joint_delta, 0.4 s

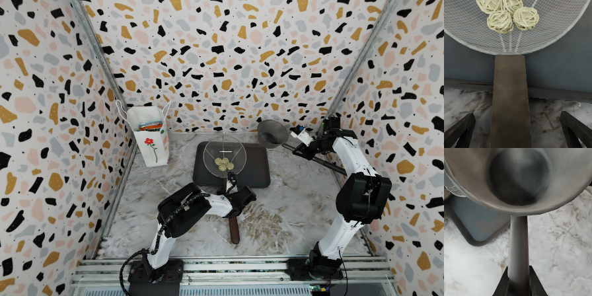R joints -10 108 98 -57 -32 -50, 445 -293 198, 41 47 -78, 73 -68 -3, 18. L joints -56 118 61 -2 -41 -48, 333 9 23, 76 4 -65, 6 -100 1, 92. Camera -122 70 901, 64 -2 -77, -2 -100 2

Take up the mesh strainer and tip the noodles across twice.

R500500500500500500482 L503514503503480498501
